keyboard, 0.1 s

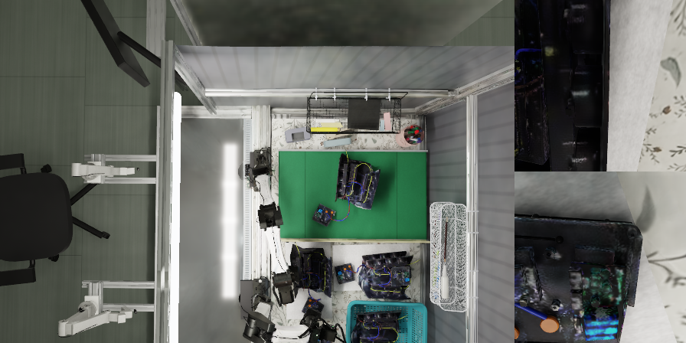R 204 1921 -610, 6 100 -2, -36 0 -93, 51. L 111 1853 -395, 24 97 -7, -97 23 -12, 34. Camera 1993, -2 100 3, 100 2 0

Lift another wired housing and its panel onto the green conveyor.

R> f5 L> f5 x1
